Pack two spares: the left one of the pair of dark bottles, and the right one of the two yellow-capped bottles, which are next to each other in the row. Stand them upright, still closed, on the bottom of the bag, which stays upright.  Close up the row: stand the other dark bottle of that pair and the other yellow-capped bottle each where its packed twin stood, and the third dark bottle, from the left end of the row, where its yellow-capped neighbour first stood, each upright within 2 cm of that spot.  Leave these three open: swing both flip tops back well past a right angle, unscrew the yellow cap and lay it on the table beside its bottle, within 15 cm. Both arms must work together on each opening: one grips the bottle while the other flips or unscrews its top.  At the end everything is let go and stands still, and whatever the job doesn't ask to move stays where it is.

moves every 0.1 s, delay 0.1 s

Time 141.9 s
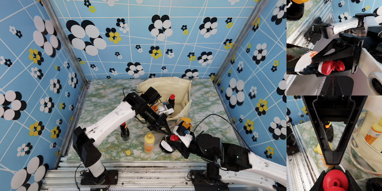C552 R532659313427547549556501583032 L529649314574541447534409476000

L501506503
L501505503
L501504502
L501503501
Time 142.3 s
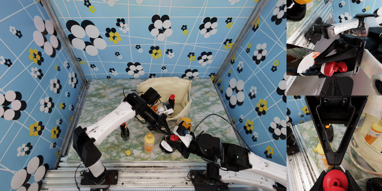C552 R532659313427547549556501583032 L529651315575541447534409477000

hold
hold
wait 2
L505502497
L510503495
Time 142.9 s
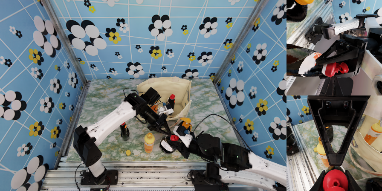C552 R532659313427547549556500583032 L529651315575541447534409477000

L514502492
L516499491
L518496490501499500500
L519494492502498501500
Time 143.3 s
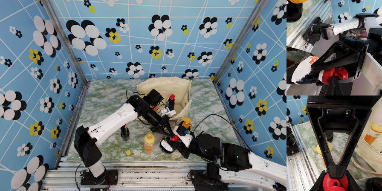C552 R532659313427547550556500583032 L533652313574540446533408478000

L519496492502497501500
L519498491502497501500
L519503491
R499498500 L518509490
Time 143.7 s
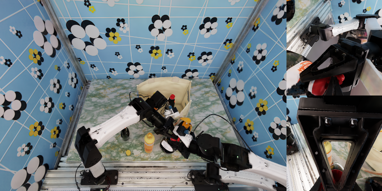C552 R532660313428548550557500582032 L537652310574541447535409479000

R498497500 L515513492
R496493501501500504490 L514513492503499499500
R493489501501500506490 L510508494504499499500
R493487502502500506490 L508505495504499500500
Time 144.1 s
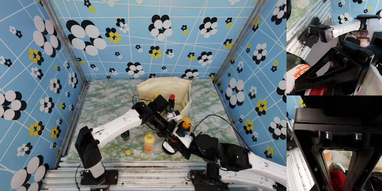C552 R534663312430553549557499582032 L540655309575539447534408480000

R492485502502499507490 L507504495504499501500
R491485502502499507490 L506504495503499501500
R491485501502499507490 L497492500503499502500
R491485500502498507490 L489480505
